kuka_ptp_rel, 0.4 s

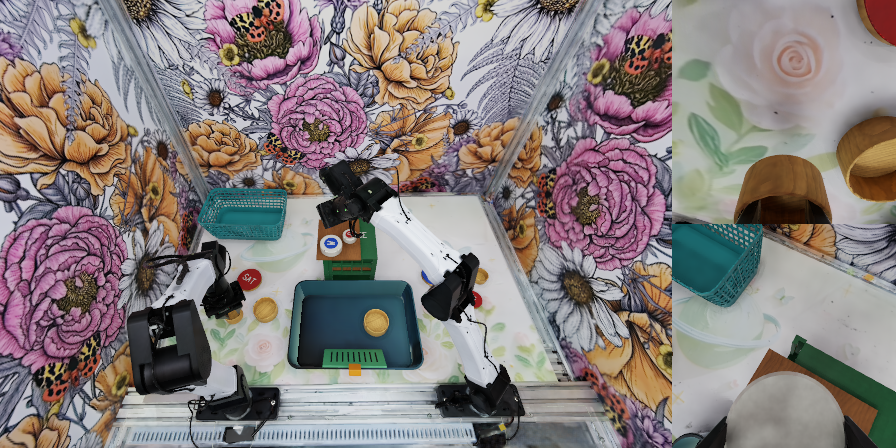R joints 42 131 145 -65 8 11, 432 60 258, 55 30 -78, 48 -88 -1, 63. L joints 13 86 53 -60 0 -17, 219 354 73, -5 -1 -100, 51 -86 -2, 27. Camera -133 47 886, 64 1 -77, -1 -100 -2

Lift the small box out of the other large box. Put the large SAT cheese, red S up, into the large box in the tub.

R: PTP_REL {A1 -0.04, A2 0.51, A3 0.87, A4 -0.62, A5 -0.16, A6 0.07}
R: GRIP(52.7)
L: PTP_REL {A1 2.12, A2 1.98, A3 -3.16, A4 5.30, A5 0.05, A6 2.51}
L: GRIP(41.1)
